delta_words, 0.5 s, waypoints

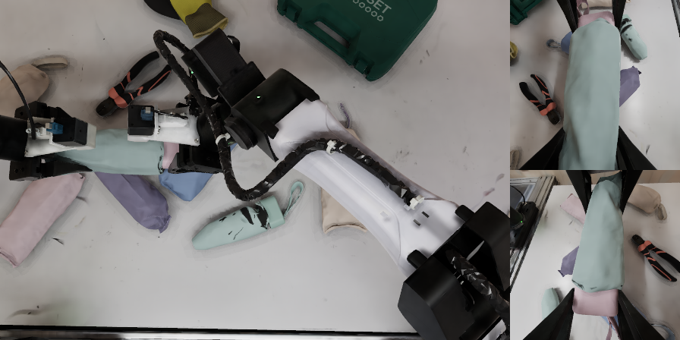R -119 615 161, -68 72 -12, -8 9 99, 52. L -259 623 162, 61 79 4, 0 5 -100, 49. Camera 737, 0 98 21, 100 0 0

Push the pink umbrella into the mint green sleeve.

R left 19 up 1 tipaway 0 close 41 L right 3 up 1 cw 1 tipright 1 close 40
